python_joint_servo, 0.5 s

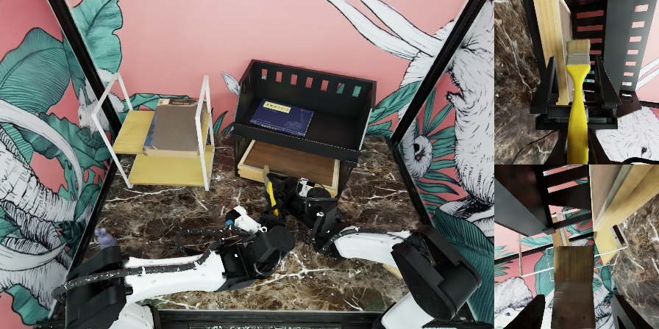R joints 35 94 40 46 -6 104, 369 -13 185, 74 66 -13, -27 11 -96, 64. L joints -69 85 52 6 -48 -108, 264 -24 215, 91 -28 -30, 27 -13 95, 18. Camera -120 52 880, 63 0 -77, 1 -100 0
right.servo_j([0.619, 1.633, 0.698, 0.809, -0.099, 1.814])
right.gripper.move(0.064)
left.servo_j([-1.202, 1.484, 0.914, 0.105, -0.845, -1.878])
left.gripper.move(0.018)

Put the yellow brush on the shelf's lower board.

right.servo_j([0.610, 1.608, 0.674, 0.799, -0.115, 1.817])
right.gripper.move(0.065)
left.servo_j([-1.198, 1.463, 0.901, 0.113, -0.844, -1.872])
left.gripper.move(0.000)
